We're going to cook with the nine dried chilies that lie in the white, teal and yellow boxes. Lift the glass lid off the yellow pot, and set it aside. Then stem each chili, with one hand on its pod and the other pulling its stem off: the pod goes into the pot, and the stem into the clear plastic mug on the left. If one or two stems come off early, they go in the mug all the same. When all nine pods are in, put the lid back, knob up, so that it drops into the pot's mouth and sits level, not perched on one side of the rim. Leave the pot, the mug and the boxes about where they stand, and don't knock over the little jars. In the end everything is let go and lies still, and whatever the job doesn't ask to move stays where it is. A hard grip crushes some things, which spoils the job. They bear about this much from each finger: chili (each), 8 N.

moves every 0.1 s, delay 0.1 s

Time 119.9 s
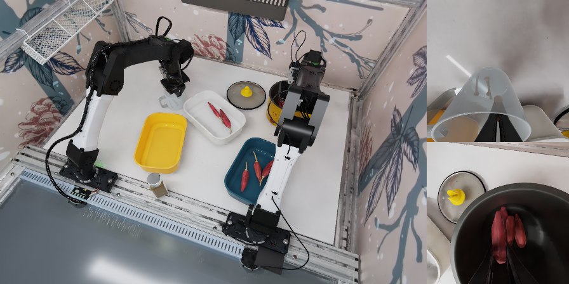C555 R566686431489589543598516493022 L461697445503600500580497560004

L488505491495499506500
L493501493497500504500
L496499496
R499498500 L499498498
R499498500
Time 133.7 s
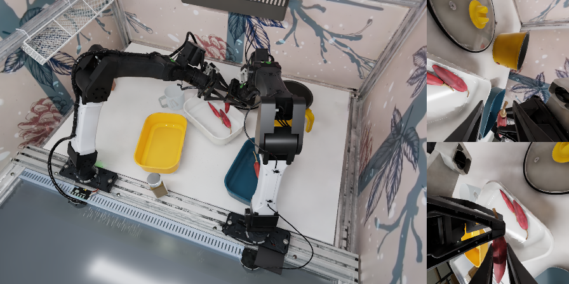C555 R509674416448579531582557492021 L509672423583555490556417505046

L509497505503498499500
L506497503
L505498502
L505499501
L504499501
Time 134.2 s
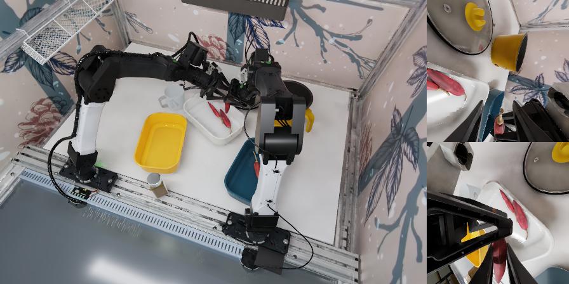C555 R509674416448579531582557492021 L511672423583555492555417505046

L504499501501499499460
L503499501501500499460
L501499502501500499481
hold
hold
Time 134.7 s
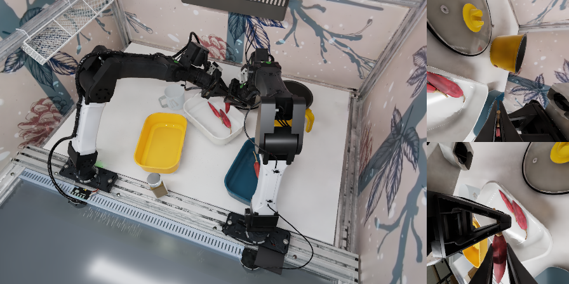C555 R509674416449580532582556492021 L512671424584555493555417504004

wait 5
R500500497 L500499504
R500500496 L499498509
R502500495 L495496514500500501500
R503501493499499500500 L489496518
R518502496498499495500 L472499522498495509500
R532502498496499490500 L459503526497490516500
R557499507496499482500 L442509525495482528500
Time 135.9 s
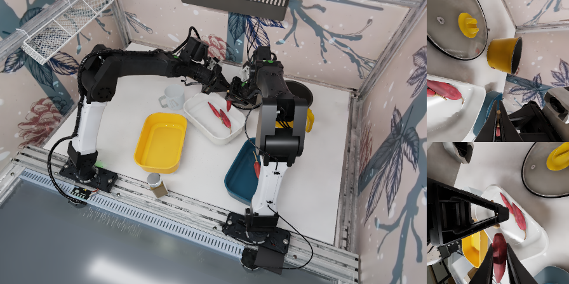C555 R511671417450579534583556493021 L510669428583555494555417504004

R574500515495499477500 L434510516494478537500
R583509515492499474500 L427508508494475543500
R584517510488498472500 L419505506494473546500
R582520506487497472500 L413506504493471549500
R580519506487497472500 L408510502491469551500
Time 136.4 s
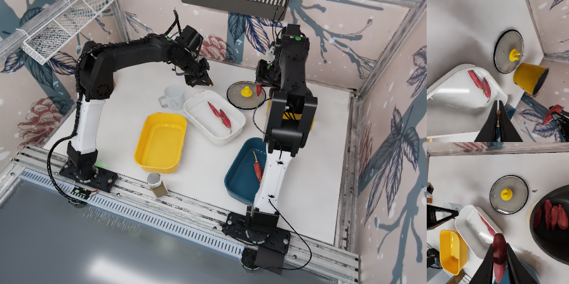C555 R540661428474587541594532492021 L493673439554583511580445525004

R575526503487498472500 L406518503490469551500
R571533502486498472500 L403531501487469551500
R561544499486498475500 L408540497487475544500
R554551501487499477500 L417537495489481536500
R540561499489499483500 L436535492492488524500
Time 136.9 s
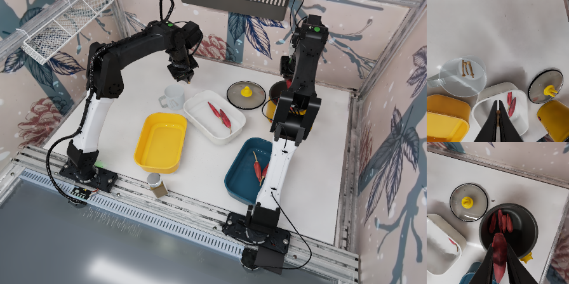C555 R565661433502592538600502491021 L472677445509598516584483551004

R529568502491499487500 L454539491494493516500
R519570502494499492500 L470542490495496511500
R514558506499499493500 L483535493498497506500
R512543510502499495500 L491526497501498504500
R512530511503500495500 L492524498500498504500
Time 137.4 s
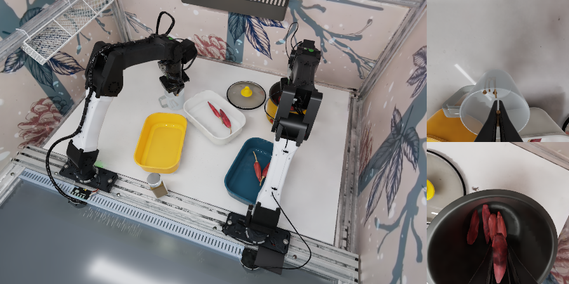C555 R573686431512596527599489493021 L459694445491599510581502559004

R511517510503500496500 L491515497499498504500
R509517504500500497500 L489510494498498505500
R507518498497500498500 L487508490497498506500
R506519495496500498500 L485507489496498507500
R505520494495500499500 L485506488495498507500
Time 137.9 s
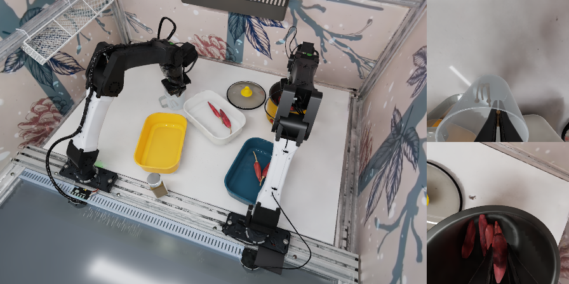C555 R575687435515593533599487492021 L460697447493599514581498559004

R505520494495500499500 L485506488495498507500
R504517494495500499500 L486506489496498506500
R502516495496500499500 L488505490496498505500
R501514497496500500500 L492502493497499503500
R500510498 L497499497
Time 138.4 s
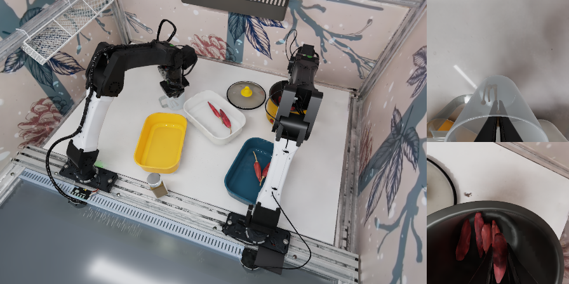C555 R576690434516594531599485493021 L457699445489599511580503560004

R499505500
R499498501
R499494501 L501498501
R499494501 L501498501
R499494501 L501498502
R500494502 L501498501
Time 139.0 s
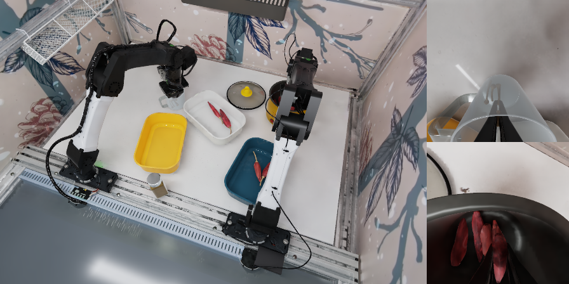C555 R576694433516595528599486493021 L457699444487599509580504560004

R500495502 L501498501
R500496501 L501499501
L501499501
L501499501
L501498501
L501499501
L501499501
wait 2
R499499500501500500507 L501499501501500500508
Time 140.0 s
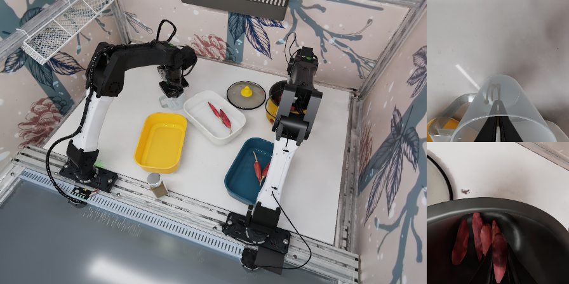C555 R576693434516595529599485493021 L457699444487599509580504560004

R499499500501500500507 L501499501501500500508
L501499501501500500505
R500498500
R500496501
R500495501
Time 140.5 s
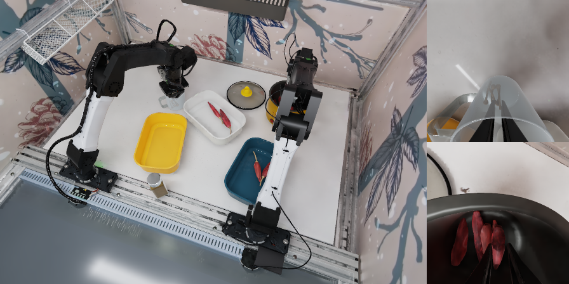C555 R576694433516595528599486493027 L457699444487599509580504560011

R500480502 L501489501
R501466501 L500479501
R500449499 L500466500
R499438497 L497459498
R491449479497504502500 L495452495
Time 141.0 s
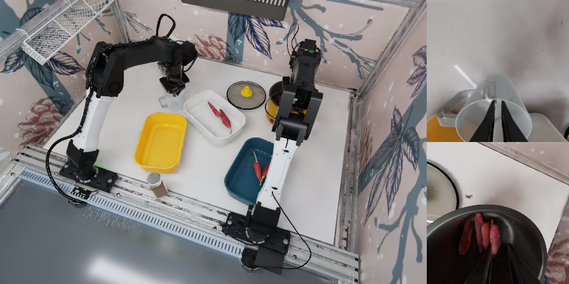C555 R577682435517593532598484492027 L458693446489599512580502560011

R484467461493507504500 L493449493498500502500
R474494435489512507500 L492464491497500503500
R469503423490517508500 L490483489496500504500
R466508420493519507500 L489499488495500505500
R469507430498521505500 L491503490495500504500
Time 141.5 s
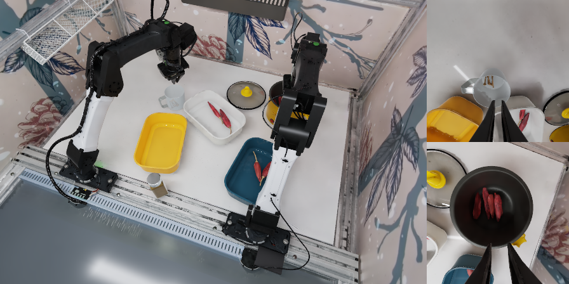C555 R569671414515596523598489483027 L459678447490599513580500560011

R472516435500522505500 L494502493497500503500
R473524437500523505500 L495502495497500502500
R473529437500523506500 L497502496
R473529438500523506500 L498502497
R476531447500521505500 L499502499
